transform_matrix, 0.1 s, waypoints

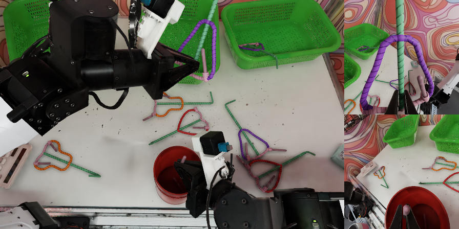R 113 -20 206, 63 65 -43, 55 -76 -34, 5. L 254 -31 351, 32 -89 -31, -81 -43 40, 6. Camera -16 15 690, 45 -3 -89, -1 -100 3
right matrix: 0.548 0.555 0.626 0.113 0.031 -0.761 0.647 -0.020 0.836 -0.335 -0.435 0.206; gripper: 0.005
left matrix: 0.490 -0.810 0.323 0.254 -0.122 -0.431 -0.894 -0.031 0.863 0.399 -0.310 0.351; gripper: 0.006

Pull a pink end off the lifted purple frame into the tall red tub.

right matrix: 0.540 0.554 0.634 0.113 0.020 -0.761 0.648 -0.019 0.842 -0.337 -0.422 0.207; gripper: 0.038
left matrix: 0.496 -0.806 0.322 0.254 -0.119 -0.430 -0.895 -0.030 0.860 0.406 -0.310 0.351; gripper: 0.003
